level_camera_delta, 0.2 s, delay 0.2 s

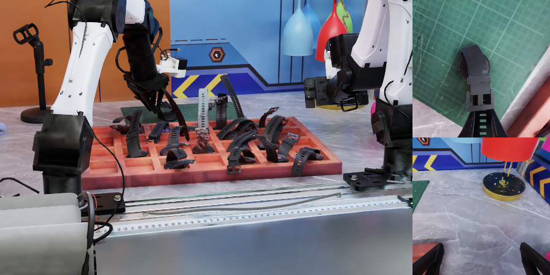R 289 389 1545, -5 40 92, 100 -4 7, 96. L -127 422 1571, 17 94 29, 64 12 -76, 19. Camera 471, 0 30 95, 100 0 0

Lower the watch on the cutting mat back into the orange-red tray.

R500500500 L506425494507498498495
